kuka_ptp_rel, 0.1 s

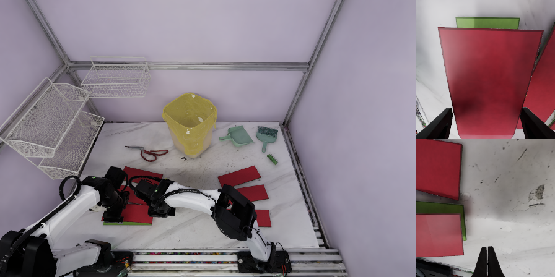R joints 66 118 92 -52 -1 65, 171 105 61, 7 20 -98, 2 -98 -20, 0. L joints -11 70 43 -63 0 -102, 173 270 63, -1 0 -100, 100 0 -1, 73. Camera -109 -81 905, 63 -1 -78, 0 -100 1

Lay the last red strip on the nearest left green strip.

L: PTP_REL {A1 1.19, A2 0.37, A3 -1.56, A4 1.83, A5 0.12, A6 0.62}
L: GRIP(67.9)
